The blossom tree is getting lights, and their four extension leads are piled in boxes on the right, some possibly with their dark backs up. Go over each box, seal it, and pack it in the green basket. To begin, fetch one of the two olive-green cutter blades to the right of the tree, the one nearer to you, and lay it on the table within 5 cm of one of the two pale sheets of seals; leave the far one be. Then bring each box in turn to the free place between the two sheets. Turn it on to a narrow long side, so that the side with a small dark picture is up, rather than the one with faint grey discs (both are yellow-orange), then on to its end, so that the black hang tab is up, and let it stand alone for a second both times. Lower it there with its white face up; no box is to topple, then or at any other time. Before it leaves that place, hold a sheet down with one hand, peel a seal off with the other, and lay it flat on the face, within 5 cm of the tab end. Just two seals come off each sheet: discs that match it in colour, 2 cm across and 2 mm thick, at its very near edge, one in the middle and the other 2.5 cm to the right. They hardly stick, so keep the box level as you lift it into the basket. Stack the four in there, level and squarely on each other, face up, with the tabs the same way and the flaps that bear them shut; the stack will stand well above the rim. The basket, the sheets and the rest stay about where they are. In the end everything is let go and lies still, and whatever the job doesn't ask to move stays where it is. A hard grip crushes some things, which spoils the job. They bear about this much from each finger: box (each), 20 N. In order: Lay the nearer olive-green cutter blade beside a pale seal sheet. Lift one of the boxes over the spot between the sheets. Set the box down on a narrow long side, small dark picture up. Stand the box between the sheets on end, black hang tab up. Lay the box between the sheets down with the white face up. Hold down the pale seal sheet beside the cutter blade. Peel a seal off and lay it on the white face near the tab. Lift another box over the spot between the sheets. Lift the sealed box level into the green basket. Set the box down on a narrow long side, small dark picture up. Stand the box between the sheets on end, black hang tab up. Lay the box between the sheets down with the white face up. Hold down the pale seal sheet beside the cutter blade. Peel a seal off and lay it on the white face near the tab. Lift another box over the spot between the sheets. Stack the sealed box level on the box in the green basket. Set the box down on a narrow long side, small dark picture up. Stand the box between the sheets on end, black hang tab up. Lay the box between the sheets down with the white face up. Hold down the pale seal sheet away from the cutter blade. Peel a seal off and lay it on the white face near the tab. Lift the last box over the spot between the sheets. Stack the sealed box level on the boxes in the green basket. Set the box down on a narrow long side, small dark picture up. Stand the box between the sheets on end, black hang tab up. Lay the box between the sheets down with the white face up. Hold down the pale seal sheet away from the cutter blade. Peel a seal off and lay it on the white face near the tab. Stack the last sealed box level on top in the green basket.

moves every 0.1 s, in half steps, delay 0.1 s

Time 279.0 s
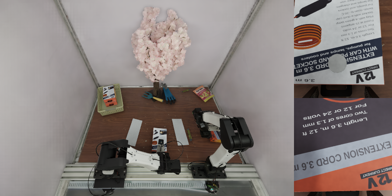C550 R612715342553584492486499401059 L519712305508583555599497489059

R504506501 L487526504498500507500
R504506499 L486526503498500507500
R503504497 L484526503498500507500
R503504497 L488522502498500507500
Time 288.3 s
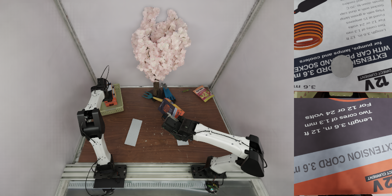C550 R552670347529557577545421542039 L417685406484587547596503528039

R475488515507486496500 L506504519506504494500
R477490514506490498500 L504498511505502496500
R478490511507492502500 L502496506
R482492510506496504500 L501496504
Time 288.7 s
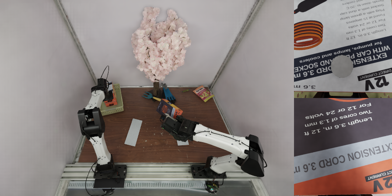C550 R550669347527556578537419545039 L418686409487586550597499526039

R482492510506496506500
R485494511506498506500
R485494511507498508500
R486494509506500506500
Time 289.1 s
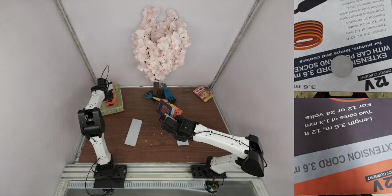C550 R549668348526555579536418545039 L418686409488585551597499526039

R492498507504500505500
R495500504
hold
hold
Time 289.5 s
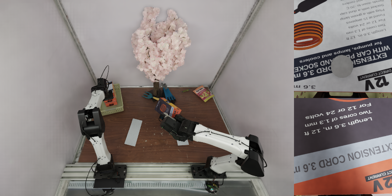C550 R548668349524554581538418543039 L418686409488585551597499526039

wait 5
R497500499500496494500 L501504497
R493498498501490489500 L501508497
R484494497501480478500 L501512497497500499500
R476490497501472470500 L501516497
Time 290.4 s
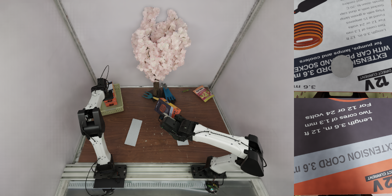C550 R547668349524553581534417544039 L418686409488585551597499526039

R472488497501468464500 L501514497
R470486497501466460500 L501514497
R469486496503464457500 L501514497496500499522
R469486496504464454500 L501512497496500499522
